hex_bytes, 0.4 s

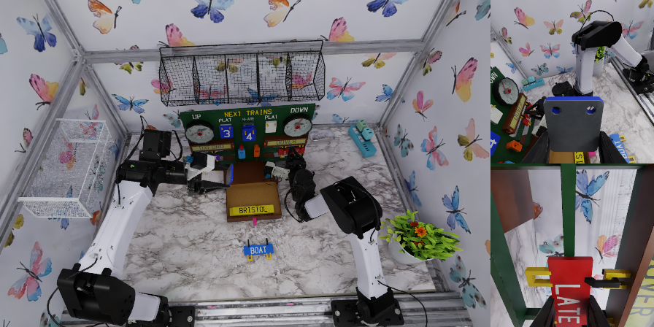R 156 837 621, -7 2 100, 0 -100 2, 31. L -66 598 371, 97 26 4, -2 23 -97, 43. Camera 945, -2 82 57, 100 2 0

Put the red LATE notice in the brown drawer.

7FE7F7807800800800CAA800800800800800800A98
